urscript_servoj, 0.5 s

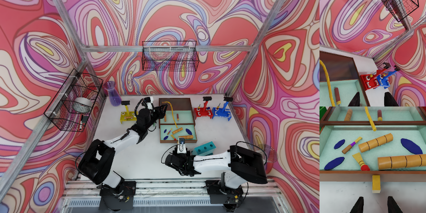R joints 74 92 38 -10 56 60, 219 -63 64, 86 -1 -50, -1 -100 0, 29. L joints -33 88 49 36 7 -45, 398 33 260, 78 -62 -6, -40 -58 71, 27. Camera -122 58 885, 64 0 -77, -1 -100 -1
servoj([1.2913, 1.6113, 0.6576, -0.1831, 0.9788, 1.0405]) # right
rq_move(173) # right
servoj([-0.5720, 1.5314, 0.8522, 0.6246, 0.1210, -0.7803]) # left
rq_move(180) # left

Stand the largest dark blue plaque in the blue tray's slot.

servoj([1.2267, 1.5090, 0.6772, -0.2796, 0.8560, 0.9264]) # right
rq_move(129) # right
